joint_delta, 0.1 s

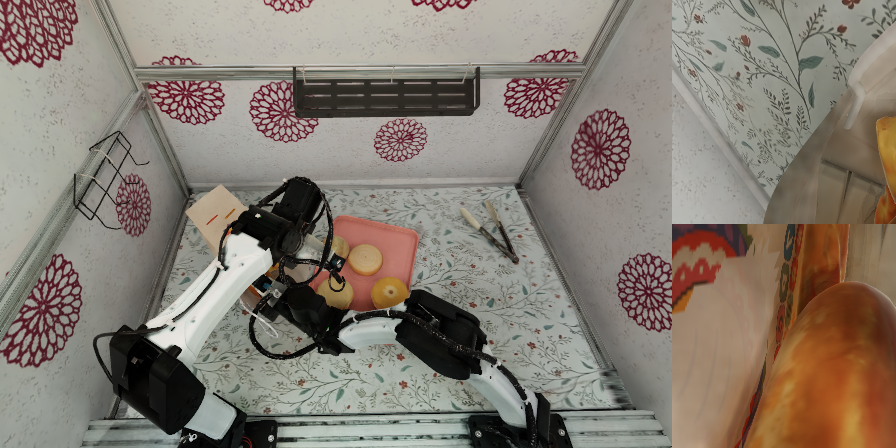R joints 65 136 84 45 15 -13, 307 263 144, 63 77 -7, 76 -60 26, 0. L joints -29 87 85 -58 -18 92, 343 165 251, 59 3 -81, -72 47 -51, 4. Camera -136 78 881, 64 -1 -77, -2 -100 -1

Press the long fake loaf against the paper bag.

R515443512378556529500 L499500503501500499496
